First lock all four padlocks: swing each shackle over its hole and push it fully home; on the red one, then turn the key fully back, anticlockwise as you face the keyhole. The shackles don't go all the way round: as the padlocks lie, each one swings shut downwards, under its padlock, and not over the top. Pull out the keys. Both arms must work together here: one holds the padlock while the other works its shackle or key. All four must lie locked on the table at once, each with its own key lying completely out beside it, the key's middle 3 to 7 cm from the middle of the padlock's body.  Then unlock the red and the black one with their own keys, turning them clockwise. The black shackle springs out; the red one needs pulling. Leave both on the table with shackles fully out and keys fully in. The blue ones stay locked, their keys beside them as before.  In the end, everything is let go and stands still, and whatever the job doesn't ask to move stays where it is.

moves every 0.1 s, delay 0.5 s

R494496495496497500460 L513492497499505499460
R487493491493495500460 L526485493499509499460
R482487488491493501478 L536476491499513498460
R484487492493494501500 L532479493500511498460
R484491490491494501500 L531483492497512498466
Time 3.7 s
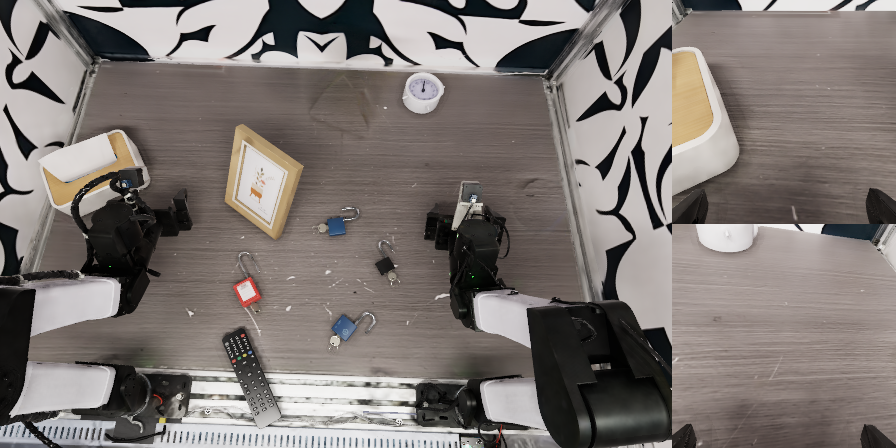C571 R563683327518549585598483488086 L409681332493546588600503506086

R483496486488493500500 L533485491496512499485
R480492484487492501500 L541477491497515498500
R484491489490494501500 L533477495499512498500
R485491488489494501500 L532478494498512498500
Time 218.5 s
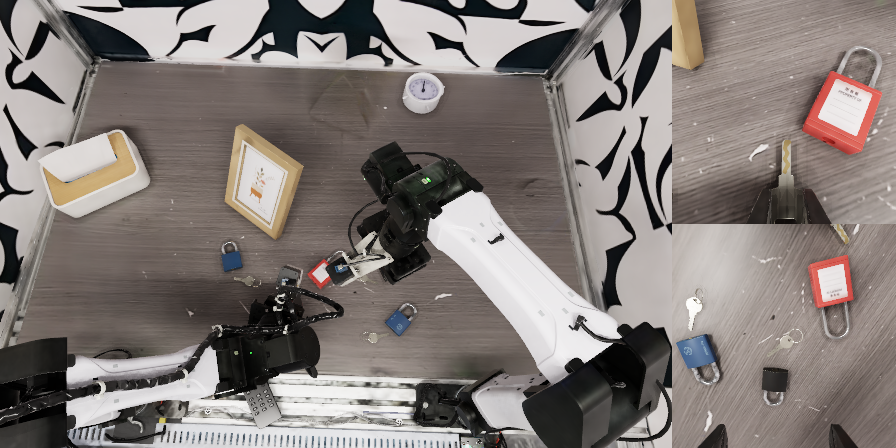C571 R517662292485598491449500586059 L479686283523570567595498469020

L500468506493493472490
L502467506494494472490
L504465507495494471490
L504464508496494471490
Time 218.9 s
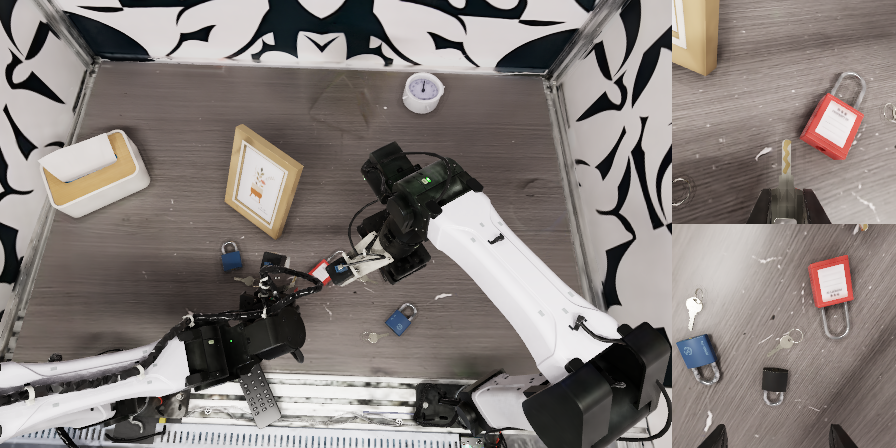C571 R517662292485598491449500586059 L477679284533574559594475478020

L505462509497494470490
L507459510499495469490
L507457511500495469490
L507456511501496469490
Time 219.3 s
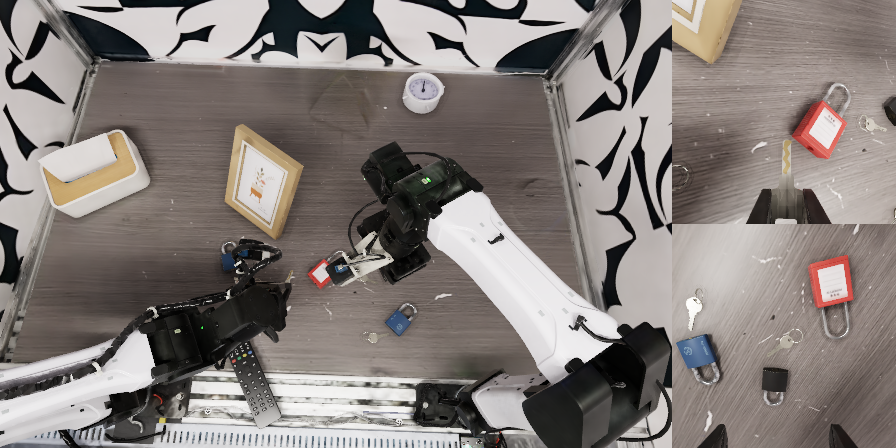C571 R517662292485598491449500586059 L474676284543574551589457488020

L507455512503496469490
L507454512504497469490
L507453512505498470490
L507450513506498470490
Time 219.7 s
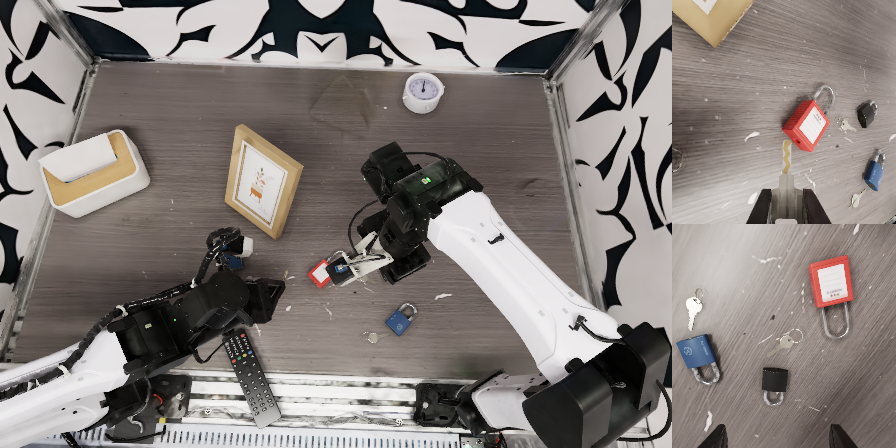C571 R517662292485598491449500586059 L472673284557570543577436500020

L507449512507499470490
L506449512508500471490
L504448511509501472490
L504447511510501472490
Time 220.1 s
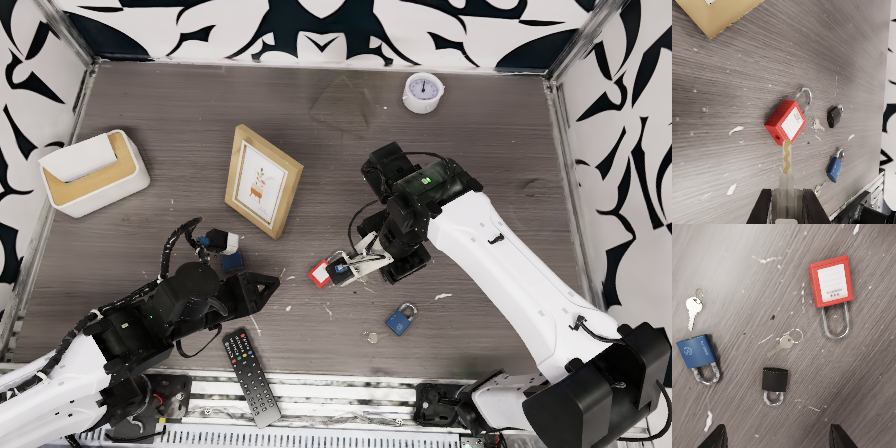C571 R517662292485598491449500586059 L471670285568561541564424508020

R488509500500496500500 L504448510512502474490
R475517500500492500500 L504449509513502477490
R468523501500490500500 L503450509514502479490
R464527502500489500500 L502451509514502481490
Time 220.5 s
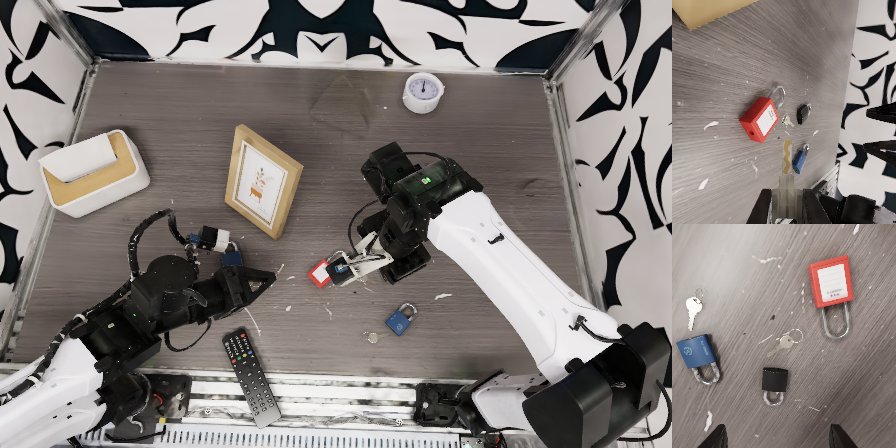C571 R517662292485598491449500586059 L470665286580548537546412515020

R463525504502490501500 L501454509514502481490
R463522505502491502500 L500456509514502483490
R464521505502491502500 L500458508514502484490
R468520505502493502500 L500458507515502485490
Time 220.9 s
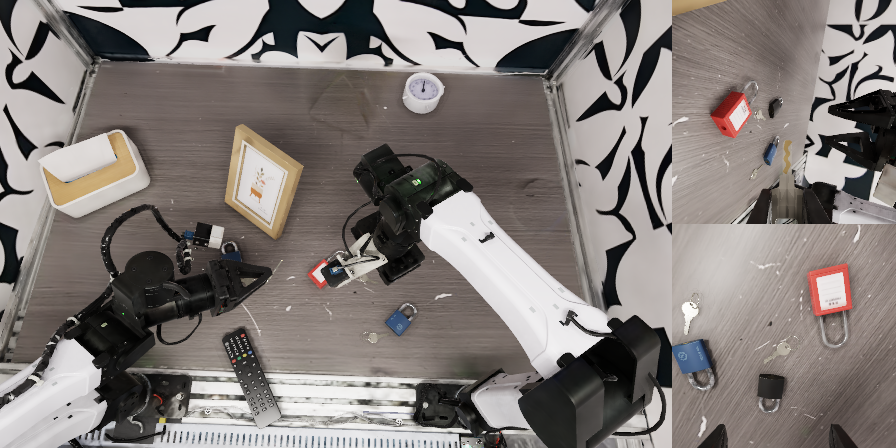C571 R512666292486598489444501583059 L470661287586536535533407516020

R472518504502494501500 L500459506515501487490
R476515503501495501500 L500462506515501488490
R479512503501495501500 L500463506515500489490
R486508502501497501500 L499467506514499491490
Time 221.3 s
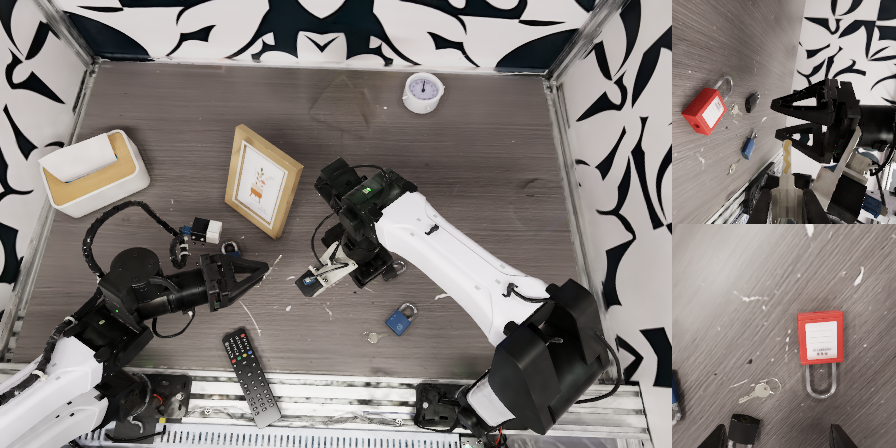C571 R502674292488598488436501576059 L469657288591527532522404516020

R493505501 L498465506514500490490
R496503500 L497463507515501490490
R497503500 L497463507515501489490
R498503500 L497462505515502489490
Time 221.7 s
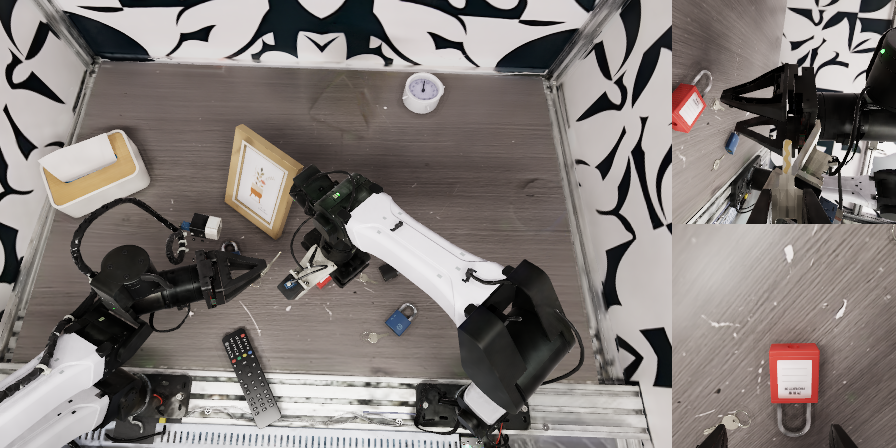C571 R494679293488598488431500573059 L469654288594519529516402514020

R498503500 L497461505516503489490
R498503499 L497461504516503490490
R498502499 L498463504516502491490
L499464503516501492490
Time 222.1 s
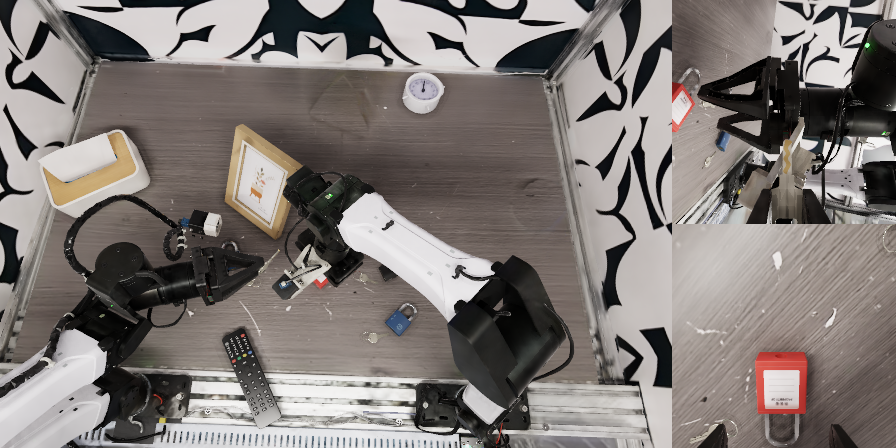C571 R493679293487598488431500572059 L468652289595515526512402514020

L499467504516499494490
L500469505515498495490
L500470506515497495490
L499471507515496495490
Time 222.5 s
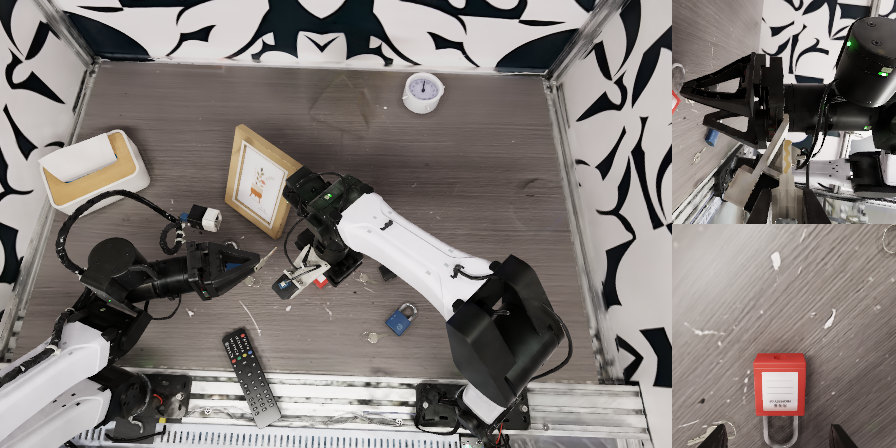C571 R493680293487598488430500572059 L467649289597509521506401513020

L499472507514496495490
L499476507512496496490
L499483506508497497490
L500492504504498499490
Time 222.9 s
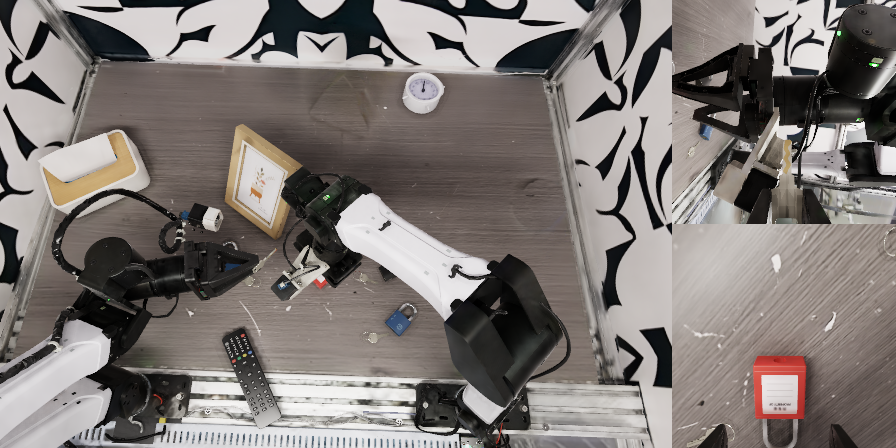C571 R492680293487598488430500572059 L467648288598507519505401512020

L500498502
hold
hold
L500502500
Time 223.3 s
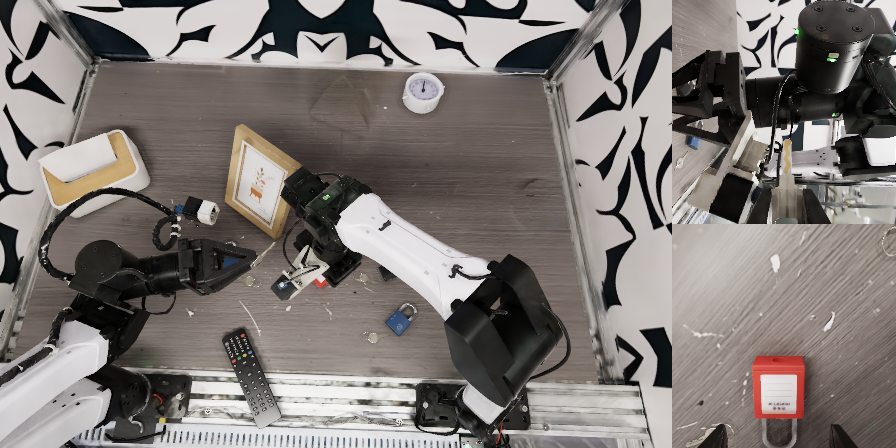C571 R492680293487598488430500572059 L467642289598501521501400501020

L500503500
L500502500
L500503499
L500502499
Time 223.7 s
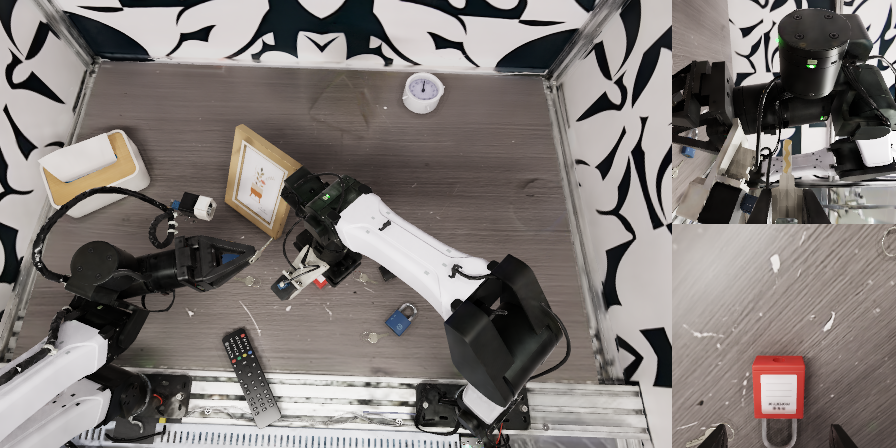C571 R492680293487598488430500572059 L467641290598500522500400499020

L500502499
hold
hold
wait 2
R500508498
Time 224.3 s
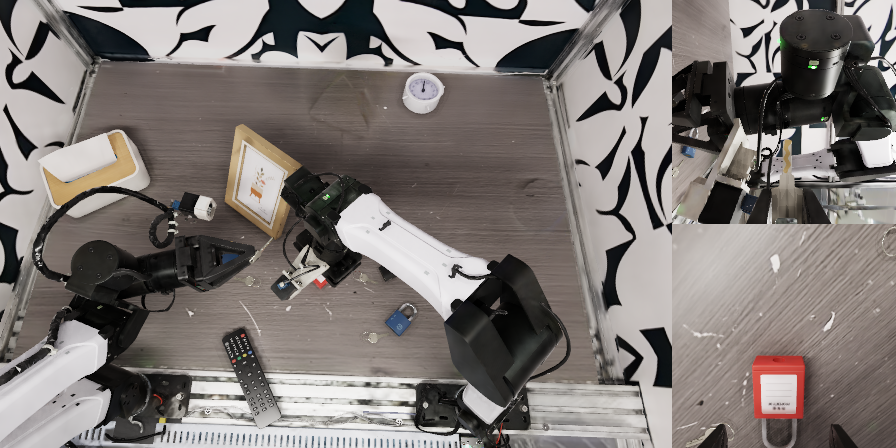C571 R492680293487598488430500572059 L467641290598500522500400500020

R500517496500499500500
R500523495
R501526494
R500522496
R498517499
R498514500
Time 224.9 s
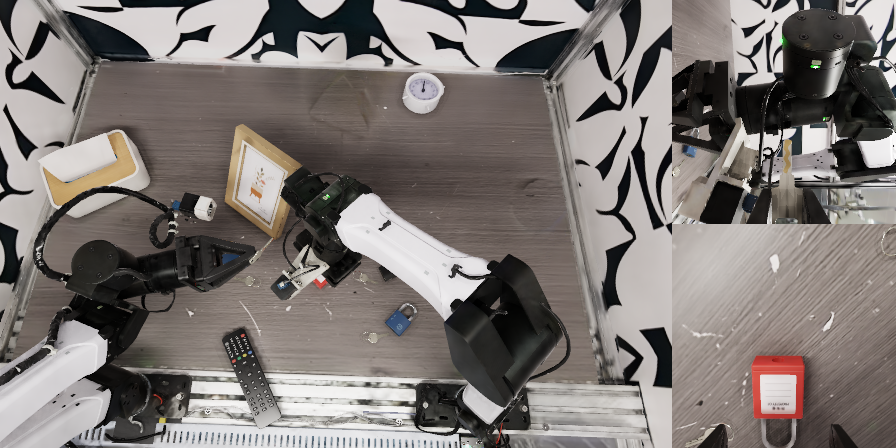C571 R492681293487598488430499571059 L467641290598501522501400500020

R499514499
R501513498
R501513497
R500513498
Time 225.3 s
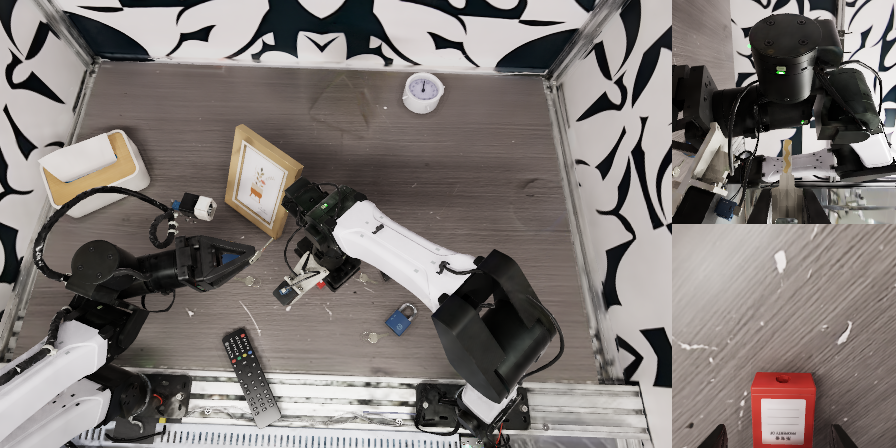C571 R492687292487598488430500571059 L467641290598501522501400500020

R501513498
R502510497
R502508496
R502506496
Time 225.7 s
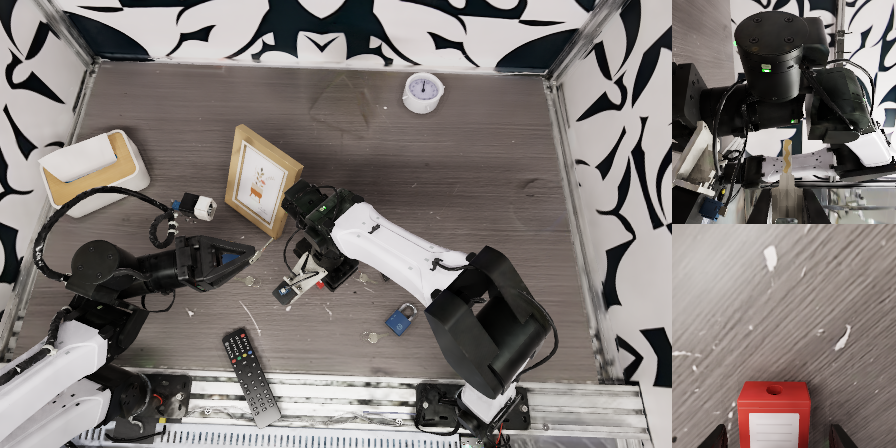C571 R491689293487598489430499571059 L467641290598501522501400500020

R503505496
R503505496
R503506495
R503505496
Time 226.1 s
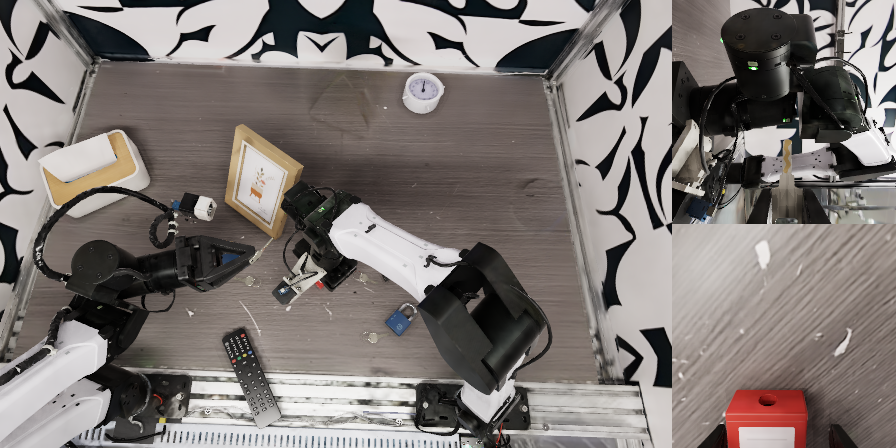C571 R491691294487598489429499571059 L467641290598500522501400500020

R501503498
hold
hold
hold
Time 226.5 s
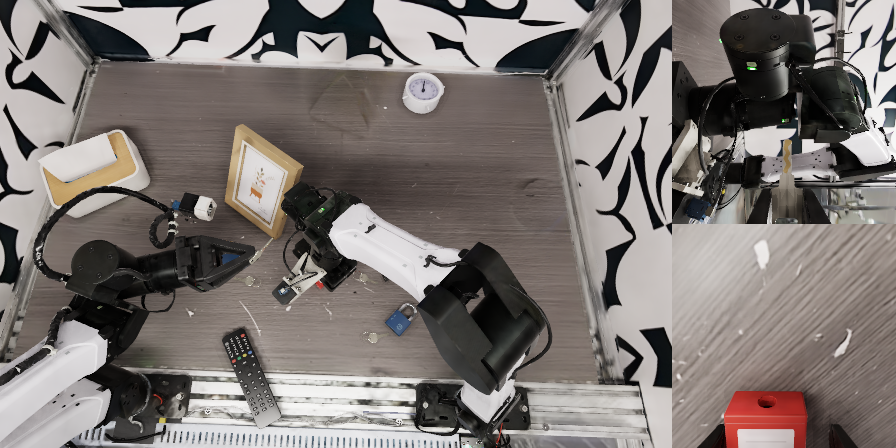C571 R491692293487598488429499571059 L467641290598500522501400500020

R500500500500500500460
R500500500500500500460
R500499500500500500460
R501500499500499500462
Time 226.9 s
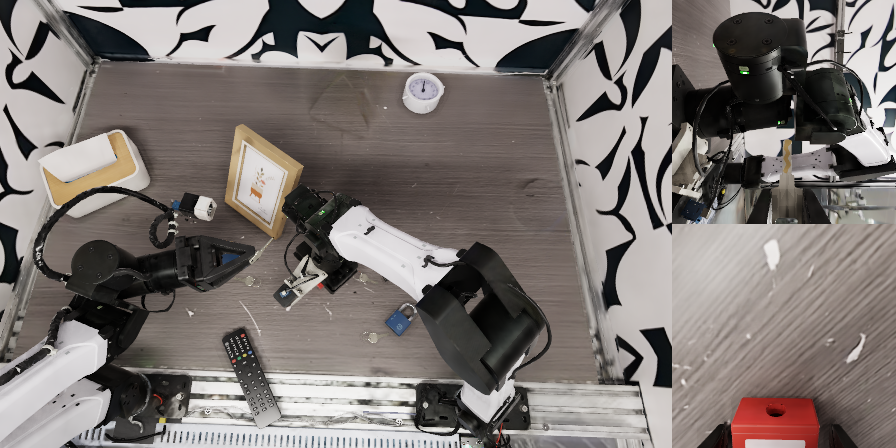C571 R491693293487598488429499571059 L467641290598500522501400500020

R501500500500499500462
R500500499500499500462
R501487499
R501475499
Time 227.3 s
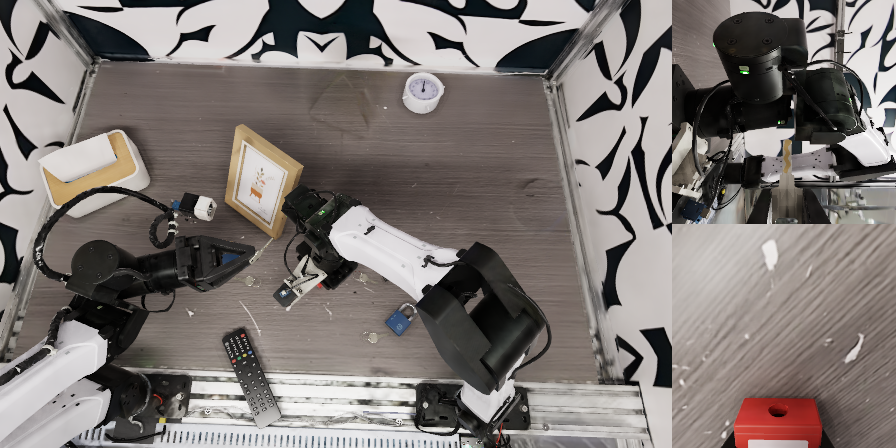C571 R491693293487598488429499571038 L467641290598500522501400500020

R501464500501500501490
R498455503503501504490 L501500500
R498453505507502510490 L501500501
R499454506509503514490 L502500501
R499459508511503519490 L503500501
R497465510512504522490 L503500502
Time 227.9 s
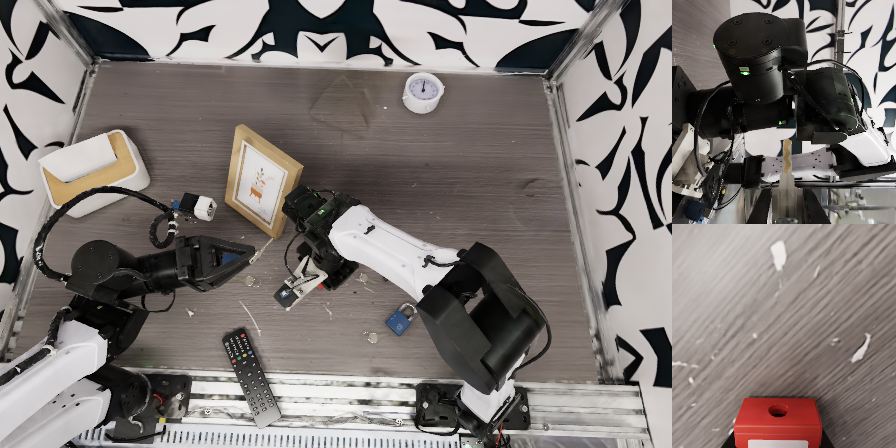C571 R492690292489598487429501571038 L467641290598500522501400500020

R494468514514504525490 L503500503
R490466517517503527490 L504500503
R487464520519503528490 L505499503
R485461522520502529490 L505498503501501499490
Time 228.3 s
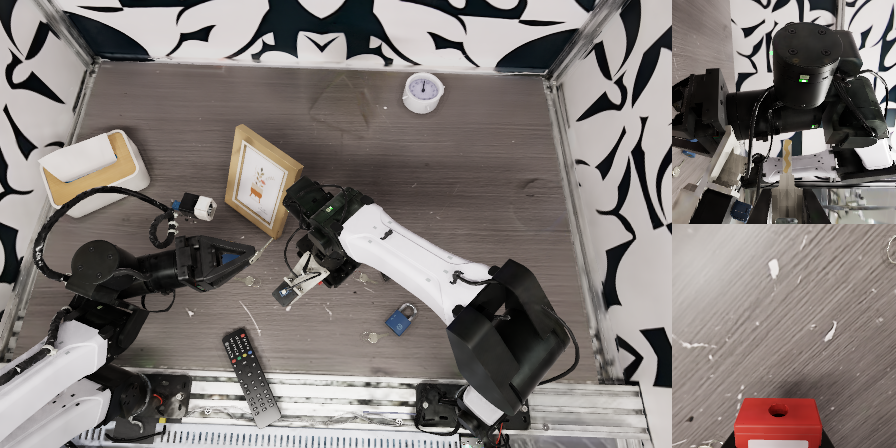C571 R492680292480598493430491571038 L467641290598500522501400500020

R484460523520502529490 L506497503
R484458523521501530490 L506496503
R484456523522500529490 L506494502
R484453523524500530490 L506494502501502499490
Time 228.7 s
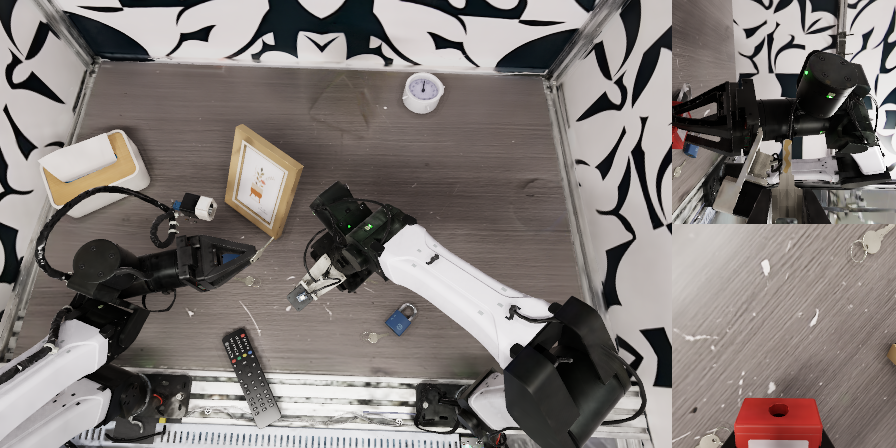C571 R494676293461592507437469571038 L468642290597501522501400501020

R484450524525499529490 L506495503
R485448524526499529490 L506496503
R485446524527499529490 L506497502
R486444524528498529490 L506497501
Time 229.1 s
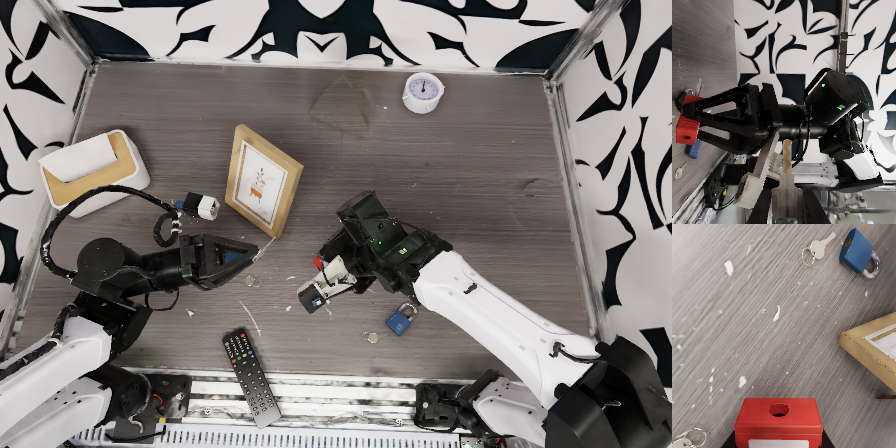C571 R494672295446582518446450567038 L468642291598501522501400501020

R487442523529498529490 L507497502
R487438523530497529490 L507496502
R488436521531497528490 L507496503501502499490
R490433520532497528490 L506496503
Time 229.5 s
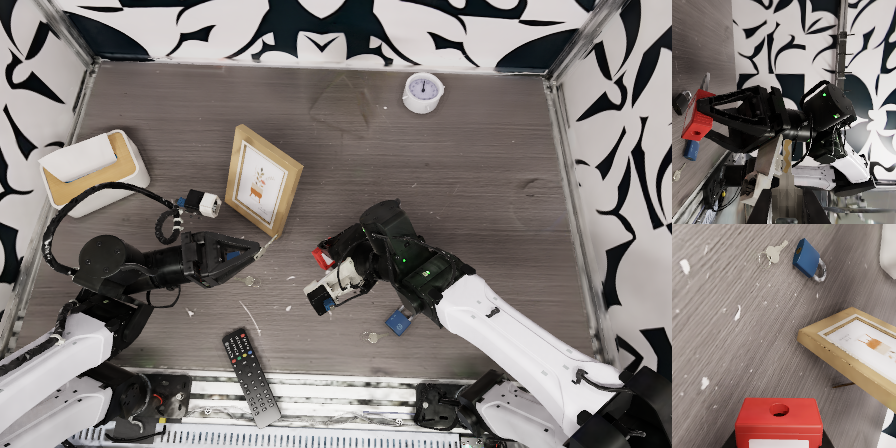C571 R493668298433567531457430558038 L469642292598501522501400500020

R491433519533496527490 L506497503
R493436518533496526490 L506496502
R493440515531496524490 L506495502
R493440512531497522490 L507496503
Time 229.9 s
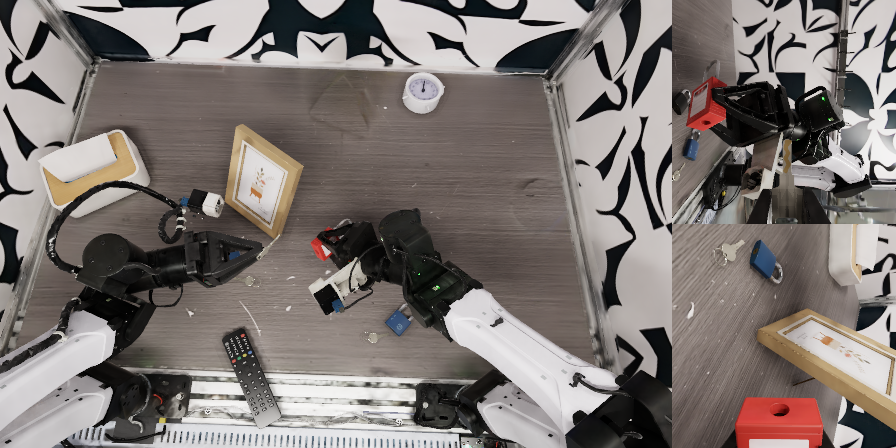C571 R492663302422548540470415544038 L470642292598501521501400500020

R495444508526498518490 L506496502
R494448506522498516490 L506497503
R494454504518499513490 L506497504
R494461503515499512490 L507497504
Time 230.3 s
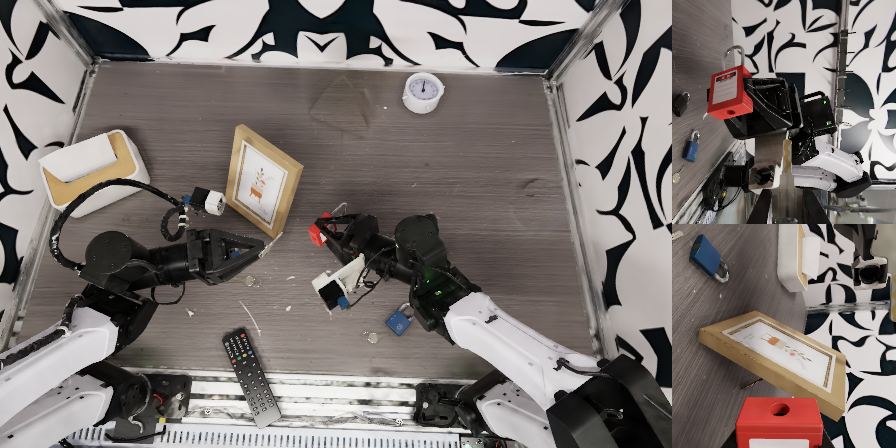C571 R491656306415526545484404524038 L471642293598501520501400500020

R493464503513500510490 L507497505
R491465502512500510490 L507497505
R490465501511501509490 L506497505
R492465504511502509490 L506497504
